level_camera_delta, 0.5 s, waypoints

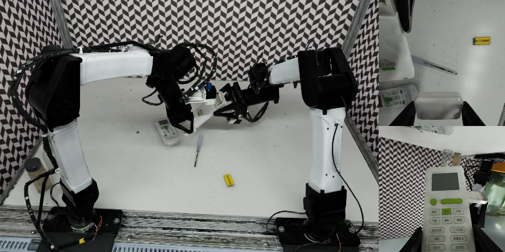R 82 544 722, -97 17 -18, 21 22 -95, 55. L -3 554 647, 38 92 7, 17 0 -99, 53. Camera 707, 0 66 75, 100 0 0

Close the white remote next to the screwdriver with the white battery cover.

R500500500500500500458 L552427548515513454494
